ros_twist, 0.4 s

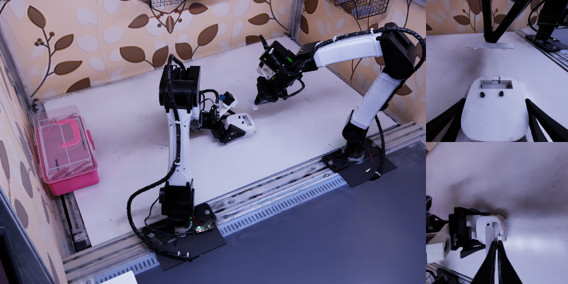R 267 -102 110, 44 30 -84, -15 -90 -40, 1. L 276 -28 33, -15 -92 -35, -99 17 -1, 91. Camera -621 516 950, 64 -33 -69, -45 -89 0

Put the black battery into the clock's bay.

right_twist: {linear: {x: -0.061, y: -0.121, z: -0.005}, angular: {x: -0.01, y: -0.01, z: 0.00}}
right_gripper: {position: 0.000}
left_twist: {linear: {x: 0.005, y: 0.032, z: 0.080}, angular: {x: 0.05, y: 0.00, z: 0.00}}
left_gripper: {position: 0.093}
